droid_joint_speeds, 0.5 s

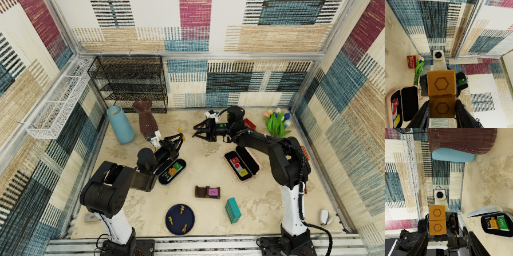R joints 22 123 85 20 -66 72, 439 31 180, 3 99 -13, 0 -13 -99, 50. L joints -17 101 31 77 27 -93, 392 104 192, 71 -69 10, -6 8 100, 31. Camera -108 54 875, 63 0 -77, -1 -100 -1

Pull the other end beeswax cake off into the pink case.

[0.05, 0.04, 0.04, 0.03, 0.04, 0.04, 0.46, 0.00, 0.00, 0.02, -0.01, 0.02, 0.01, 1.00]
